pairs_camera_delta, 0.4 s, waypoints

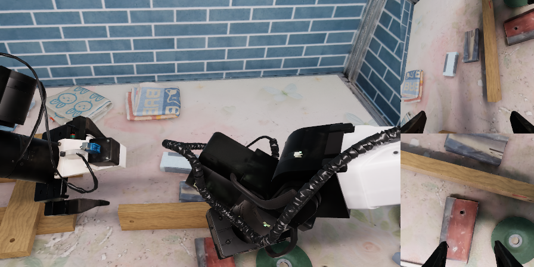R 52 157 525, -17 44 88, 94 -19 28, 54. L -153 61 530, 59 24 77, 2 95 -31, 93. Camera 561, 3 -75 -66

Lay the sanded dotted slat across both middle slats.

R: position x=+9 y=-23 z=+8 rotation rx=+2.6 ry=-20.5 rz=-13.8 grip=+1 | L: position x=-10 y=-13 z=-6 rotation rx=+9.0 ry=-9.2 rz=+3.4 grip=+1
